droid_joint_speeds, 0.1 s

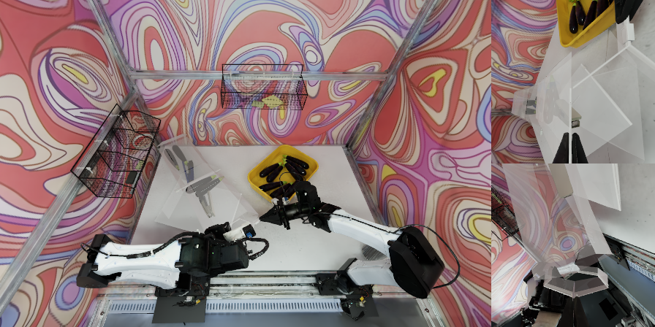R joints 36 76 39 5 -55 95, 187 3 184, -9 95 -30, -51 -31 -80, 2. L joints -88 54 49 -63 -56 -4, 148 135 212, 83 -16 -53, -55 -40 -74, 1. Camera -137 73 892, 64 -1 -77, -1 -100 0

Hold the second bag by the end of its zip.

[0.01, -0.01, -0.01, 0.00, -0.01, 0.01, 1.00, 0.01, -0.02, -0.01, -0.11, 0.00, 0.04, 1.00]
